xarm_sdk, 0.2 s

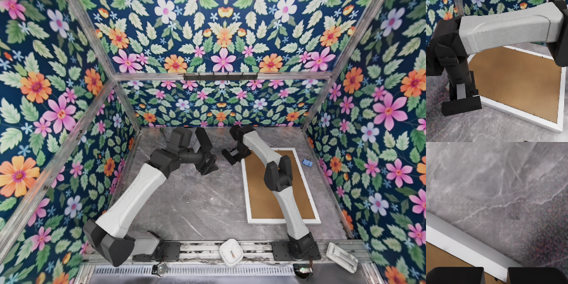R 466 -132 51, 1 1 -100, 83 56 1, 0. L 275 53 293, 30 -82 -49, -93 -36 2, 58. Camera -103 47 903, 63 1 -78, 0 -100 -1
right.set_servo_cartesian([465.9, -131.8, 51.2, 179.3, -0.2, 123.9])
right.set_gripper_position(0)
left.set_servo_cartesian([274.7, 53.0, 293.3, 178.0, -60.6, -67.3])
left.set_gripper_position(669)

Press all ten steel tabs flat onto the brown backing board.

right.set_servo_cartesian([463.4, -133.3, 34.7, 181.5, -0.5, 123.8])
left.set_gripper_position(667)
